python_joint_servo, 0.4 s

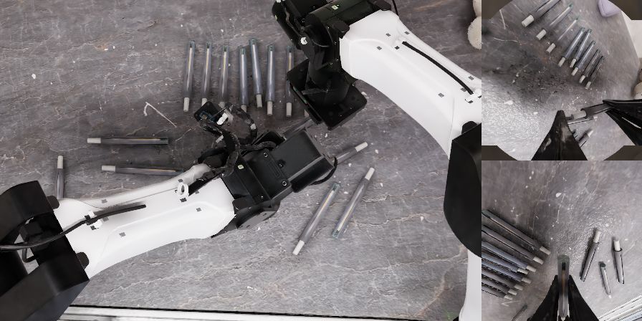R joints 30 120 95 -66 3 85, 350 -115 77, 2 -5 -100, -82 -57 1, 13. L joints -59 109 69 -25 -27 -94, 286 -26 71, 58 -9 -81, 51 -73 45, 0. Camera 6 13 838, 33 -1 -94, -2 -100 0
right.servo_j([0.522, 2.088, 1.659, -1.144, 0.059, 1.479])
right.gripper.move(0.013)
left.servo_j([-1.029, 1.910, 1.208, -0.438, -0.471, -1.642])
left.gripper.move(0.000)

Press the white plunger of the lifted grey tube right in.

right.servo_j([0.521, 2.086, 1.658, -1.141, 0.058, 1.478])
right.gripper.move(0.000)
left.servo_j([-1.021, 2.049, 1.399, -0.497, -0.460, -1.627])
